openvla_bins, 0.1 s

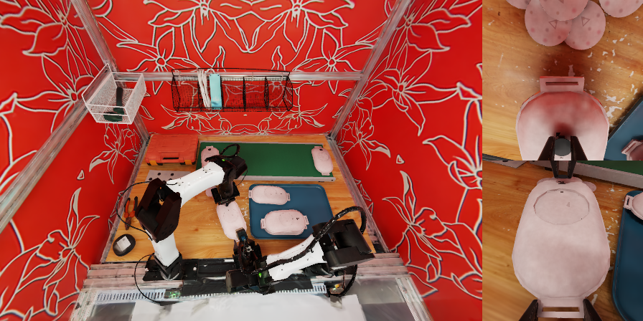R -3 319 771, -33 -31 89, 92 -30 24, 37. L -64 179 834, -2 64 77, 93 -27 25, 16. Camera 856, 2 -63 -78

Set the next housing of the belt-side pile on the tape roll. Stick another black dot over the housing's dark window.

128 128 128 128 128 128 68 128 129 128 128 128 128 32
